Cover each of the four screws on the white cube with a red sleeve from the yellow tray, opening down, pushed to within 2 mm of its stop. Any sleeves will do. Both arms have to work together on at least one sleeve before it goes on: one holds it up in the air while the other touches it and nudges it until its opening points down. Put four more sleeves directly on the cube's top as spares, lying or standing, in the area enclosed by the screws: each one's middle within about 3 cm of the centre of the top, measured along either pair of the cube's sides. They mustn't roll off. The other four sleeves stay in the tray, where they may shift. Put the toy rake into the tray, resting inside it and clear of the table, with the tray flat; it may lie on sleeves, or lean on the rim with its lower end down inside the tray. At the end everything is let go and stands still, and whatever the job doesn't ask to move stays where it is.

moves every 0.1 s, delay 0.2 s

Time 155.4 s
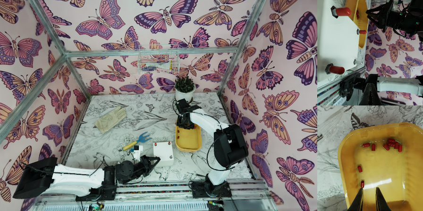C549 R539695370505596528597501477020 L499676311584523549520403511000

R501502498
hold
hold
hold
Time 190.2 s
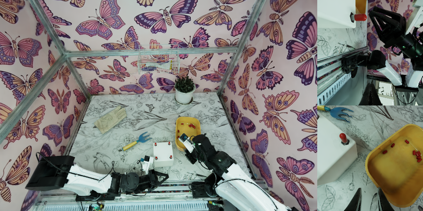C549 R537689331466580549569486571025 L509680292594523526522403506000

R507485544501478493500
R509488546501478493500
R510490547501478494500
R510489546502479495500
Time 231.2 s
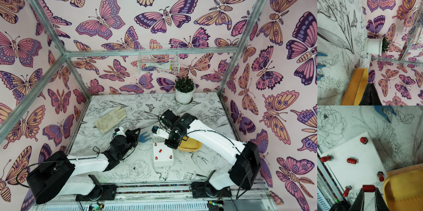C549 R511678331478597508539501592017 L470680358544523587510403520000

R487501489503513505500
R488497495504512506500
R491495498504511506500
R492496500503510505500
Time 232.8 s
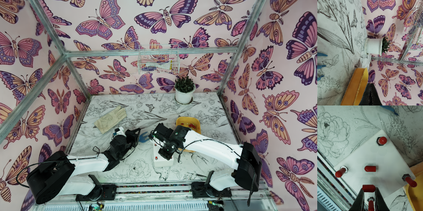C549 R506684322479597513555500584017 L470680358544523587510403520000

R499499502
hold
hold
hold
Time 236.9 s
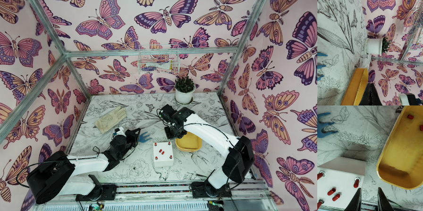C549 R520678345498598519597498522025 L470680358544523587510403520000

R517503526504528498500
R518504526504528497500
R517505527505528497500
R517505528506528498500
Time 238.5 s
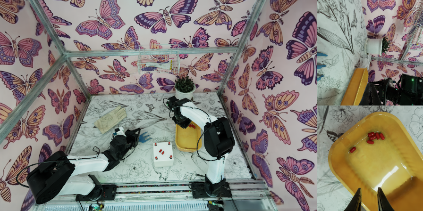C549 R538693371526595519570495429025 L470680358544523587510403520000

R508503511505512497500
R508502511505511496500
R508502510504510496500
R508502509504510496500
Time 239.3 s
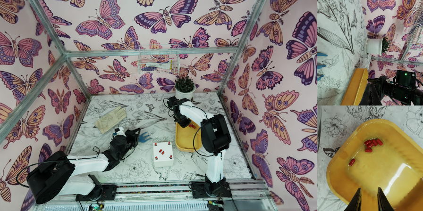C549 R541696375530594518556498417025 L470680358544523587510403520000

R504497504502502497500
R504497503501502497500
R504497503501502497500
R504498502501501497500
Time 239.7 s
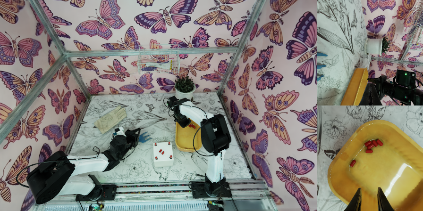C549 R541696376531593519555499416025 L470680358544523587510403520000

R504499499
R503500498
R502500497
R501501498
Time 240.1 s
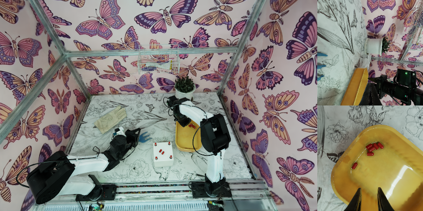C549 R541695377533592520554499416025 L470680358544523587510403520000

R500501498
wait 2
R511510503
R522518507499501500500
R521518507
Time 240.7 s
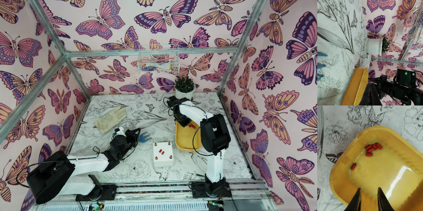C549 R542696376533592520554499416025 L470680358544523587510403520000

R519520510
R513521510501497501500
R512523509501497501500
R509519508501497501500
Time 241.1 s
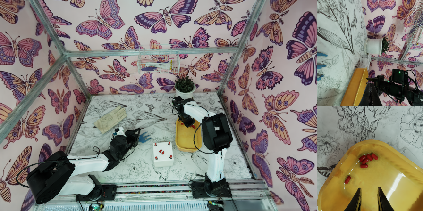C549 R550701378535592518551498414025 L470680358544523587510403520000

R505517508501497501500
R501515507501497501500
R500516505500497501500
R501515504
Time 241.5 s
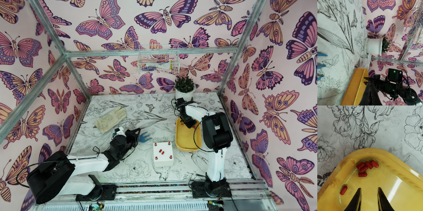C549 R553705380535592519551498414025 L470680358544523587510403520000

R502514504
R501512503
R500512503
R499513502
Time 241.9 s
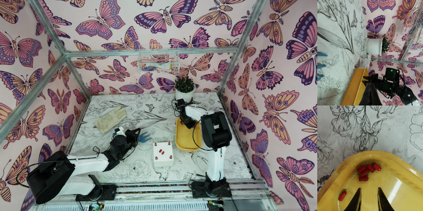C549 R553709381535592519551498414025 L470680358544523587510403520000

R499512501
R500509500
R500506501
R499505501
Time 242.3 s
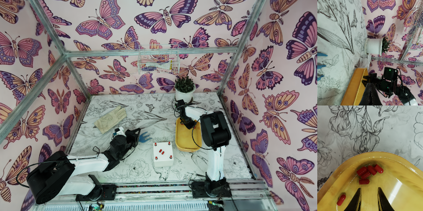C549 R553711381535592519551498414025 L470680358544523587510403520000

R499505500
R499505500
R499504500
R499503500
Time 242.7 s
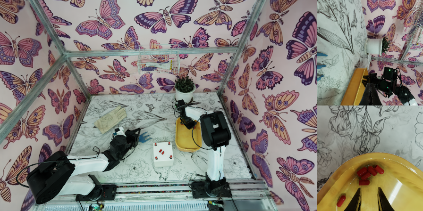C549 R554711381534592519552498415025 L470680358544523587510403520000

R499502500
R499502499
R499501499
hold
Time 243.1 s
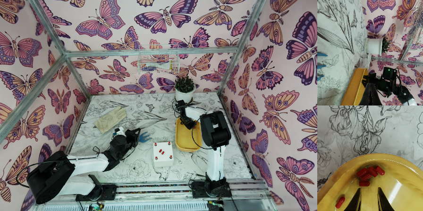C549 R554712381534592519553498415025 L470680358544523587510403520000

hold
hold
R500500502
R500500504
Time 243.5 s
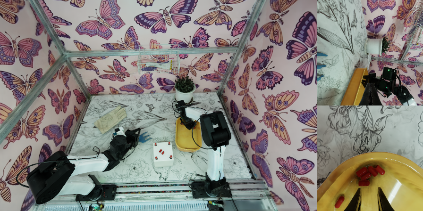C549 R553712381533592519553498415025 L470680358544523587510403520000

R500500506
R499499509
R499498510
R498499509
R499501506
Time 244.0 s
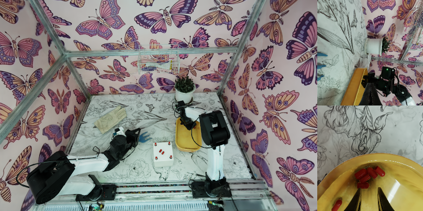C549 R554714382534592518553497415025 L470680358544523587510403520000

R499504506
R499503506
R499504505
R499506504
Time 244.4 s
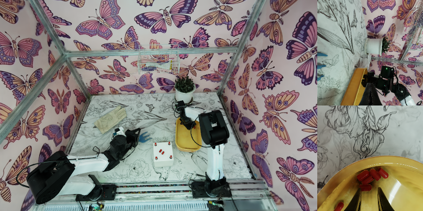C549 R553715383534592518553497415025 L470680358544523587510403520000

R499506503
R500505502
R500505501
R500505501
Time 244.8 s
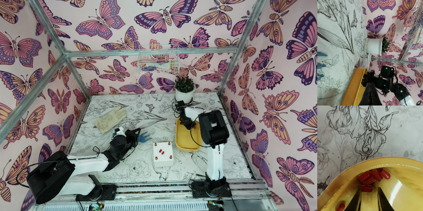C549 R553715383533592519553498415025 L470680358544523587510403520000

R500505501
R500505501
R500505501
R500503500
hold
R501499499
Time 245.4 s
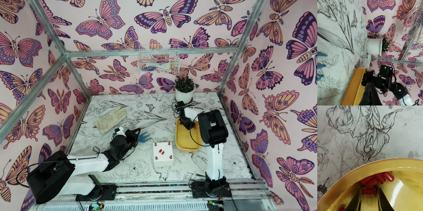C549 R553717384533592519553498415025 L470680358544523587510403520000

R501498499
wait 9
R500499499500500500495
R500499499500500500495
R500499499500500500494
R500499499500500500494
R500499499500500500494
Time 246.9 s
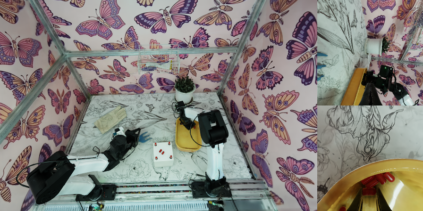C549 R553717384533592520553499415019 L470680358544523587510403520000

R500499499500500500494
R500499499500500500495
R500499499500500500495
R500499500500500500507
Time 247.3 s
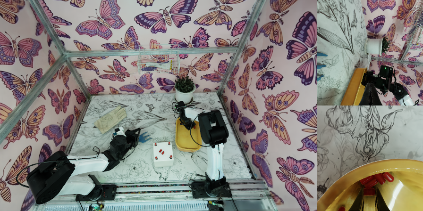C549 R553717384533592519553499415017 L470680358544523587510403520000

hold
hold
hold
hold
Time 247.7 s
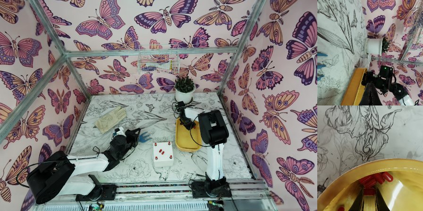C549 R553717383533592519553499415017 L470680358544523587510403520000

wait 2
R499492500
R499484501
R499474499500498501500
R496465502502496501500
R493461498502489503500
R491462493501484504500
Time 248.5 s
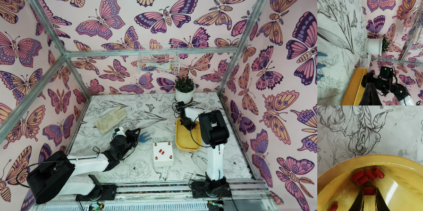C549 R554713380534593515554494416017 L470680358544523587510403520000

R488467486499478504500
R486475479497475504500
R484480476496473503500
R480481476496471504500
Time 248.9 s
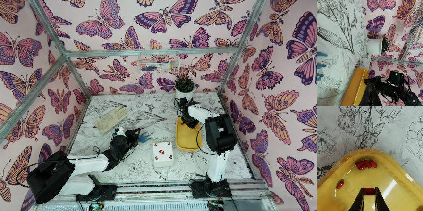C549 R554702376528594520567496425017 L470680358544523587510403520000

R477481477497470504500
R476481478498470504500
R475482478498470504500
R474483478498470504500
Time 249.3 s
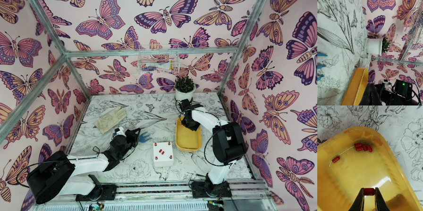C549 R551696368521595522582495443017 L470680358544523587510403520000

R473484477499470504500
R473485476499470504500
R472485476500470504500
R471485477500470504500
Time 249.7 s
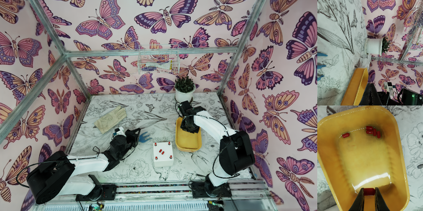C549 R545690358511597524596496471017 L470680358544523587510403520000

R471486478501471504500
R470487478501471504500
R470488477501471504500
R469488477501471504500
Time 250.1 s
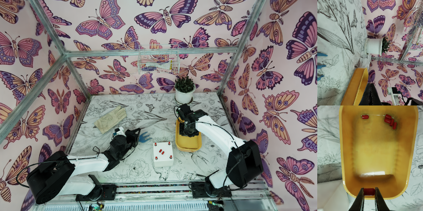C549 R538685350502597525600498499017 L470680358544523587510403520000

R468488477502471504500
R468489477503471505500
R467490478503471505500
R466491479503472505500
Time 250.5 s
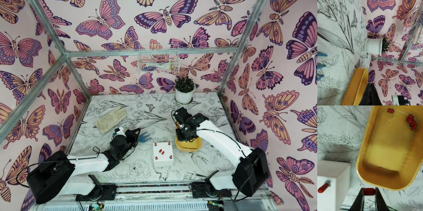C549 R531681341494597524596499527017 L470680358544523587510403520000

R463492480504472505500
R462493480504472505500
R463496484505473506500
R464498489505475506500
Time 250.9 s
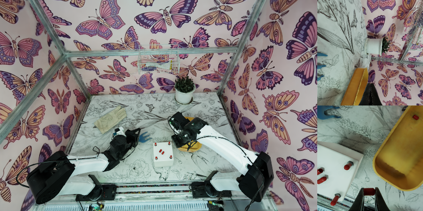C549 R523679333486596523585500553017 L470680358544523587510403520000

R468500494505480507500
R469501499505482507500
R471502503505485507500
R472503505505486507500
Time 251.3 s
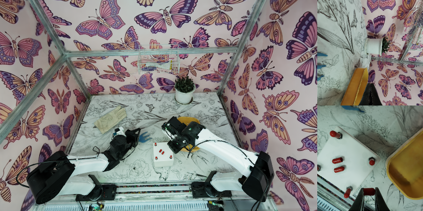C549 R517680329480596521572500569017 L470680358544523587510403520000

R473503505505488507500
R475504505504489506500
R476504505503489506500
R477505507503490506500
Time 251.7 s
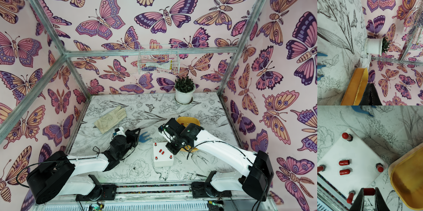C549 R515681329477595521566499576017 L470680358544523587510403520000

R478505507503490506500
R480503506503493506500
R482500506502495506500
R483499505502497506500
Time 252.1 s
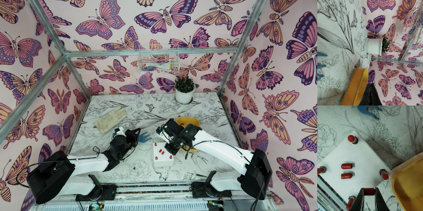C549 R512684330475595520559498581017 L470680358544523587510403520000

R484499505502497505500
R485499504501498505500
R486499504501498505500
R487499504501498505500
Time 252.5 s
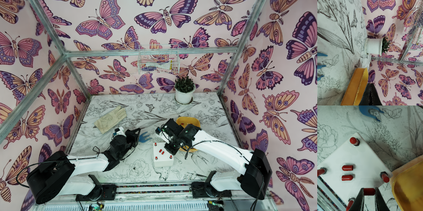C549 R511684330473594521558498581017 L470680358544523587510403520000

R490498503501498504500
R494498501
R497499500
hold
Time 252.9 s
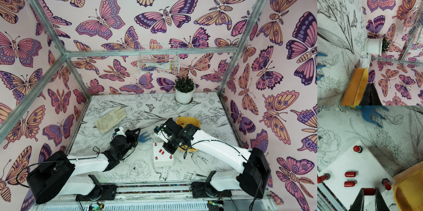C549 R508683331469593521557500582017 L470680358544523587510403520000

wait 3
R500505499
R500508499
R500511499
R501511500
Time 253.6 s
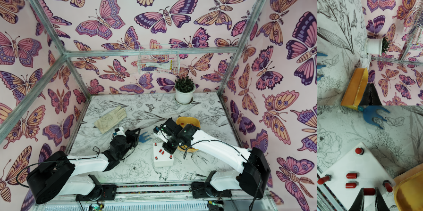C549 R508684331469593521556501583017 L470680358544523587510403520000

R500511500
R500509501
R500508501
R500507501
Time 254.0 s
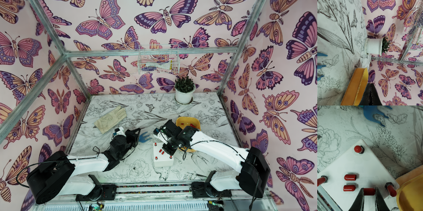C549 R508687330469593520556501583017 L470680358544523587510403520000

R500505501
R500504501
R500502501
R501502500
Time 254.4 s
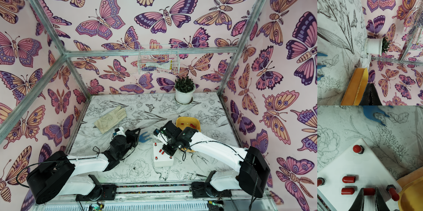C549 R508689330469593520556501583017 L470680358544523587510403520000

R501502500
R501502500
hold
hold
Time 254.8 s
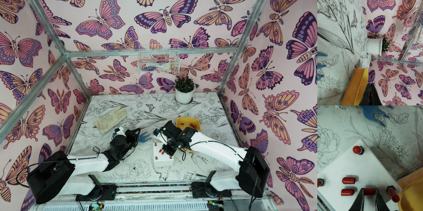C549 R508689331469593521556501583017 L470680358544523587510403520000

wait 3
R501500500500500499514
R501500500500500499508
hold
hold
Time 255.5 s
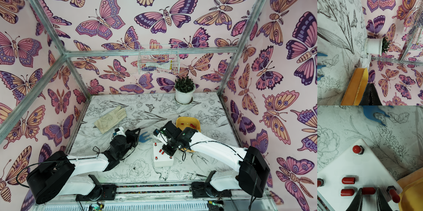C549 R508689330469593520556501583025 L470680358544523587510403520000

R501490500
R501481500
R505470500500503500500
R508462502501506501500
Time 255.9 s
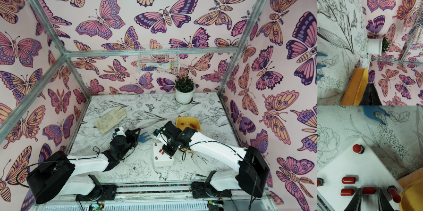C549 R508689330470593519556501583026 L470680358544523587510403520000

R522466504500513500500
R535472507500518500500
R543484515499523499500
R545494521500525499500
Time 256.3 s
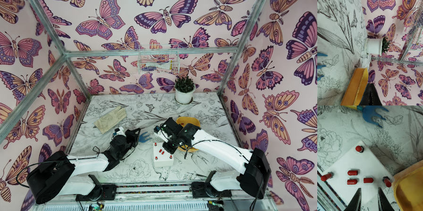C549 R511680331471593522561501579026 L470680358544523587510403520000

R532498517500519499500
R528504519500518500500
R529509522500519500500
R525509521500517500500
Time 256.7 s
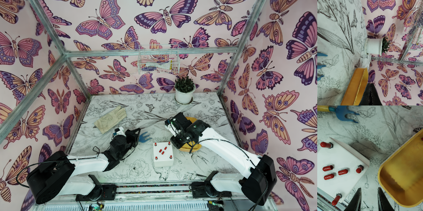C549 R522679337477594527576500565026 L470680358544523587510403520000

R523511525501518500500
R521514529501519501500
R519513526501517501500
R519514530502519500500
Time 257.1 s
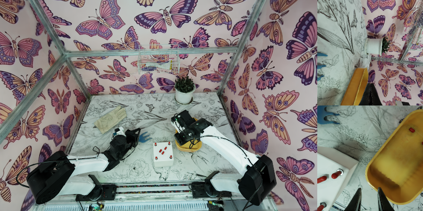C549 R529683342482594529585500552026 L470680358544523587510403520000

R518513534503520501500
R516511530503517501500
R516512533504519501500
R514510533504519501500
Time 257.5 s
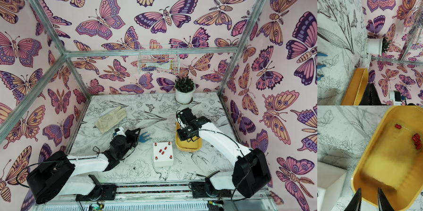C549 R535689352489595531594500534026 L470680358544523587510403520000

R513510532504518500500
R512507531504517500500
R508500530505515501500
R507496530506514501500
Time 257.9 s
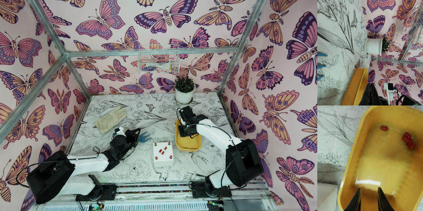C549 R538694358494595531598499521026 L470680358544523587510403520000

R506494529506512501500
R506494525506511501500
R506494521505509501500
R505494519504508501500
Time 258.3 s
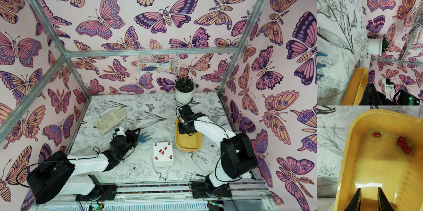C549 R539697364498594533600499510026 L470680358544523587510403520000

R505493519504508501500
R504493520504508501500
R505493519504508500500
R505493516504507500500
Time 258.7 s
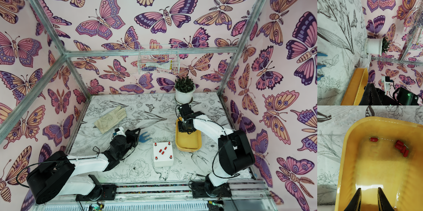C549 R539697367499594534600499505026 L470680358544523587510403520000

R505493513504505500500
R505492511504504500500
R504492510504504500500
R505492510503504500500
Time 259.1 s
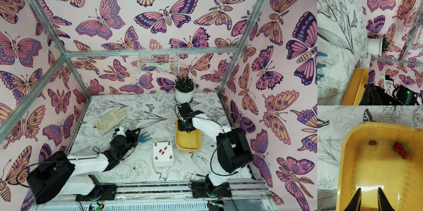C549 R539697369500594534600499502025 L470680358544523587510403520000

R504492510503503500500
R504494508503503500500
R503497504
hold
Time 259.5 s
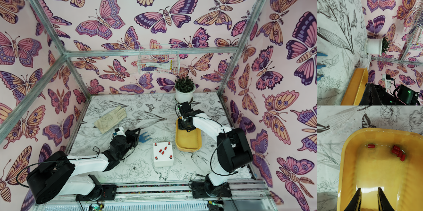C549 R540696371501593537600499500025 L470680358544523587510403520000

hold
hold
hold
hold
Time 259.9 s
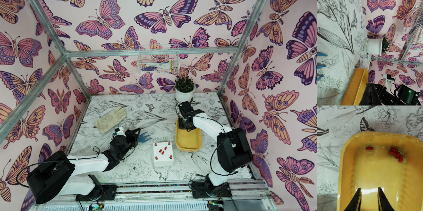C549 R540696371501593537600499499025 L470680358544523587510403520000

R501508512
R502516525
R501516526
R500518526
R498515523501497501500
R497514524502497501500
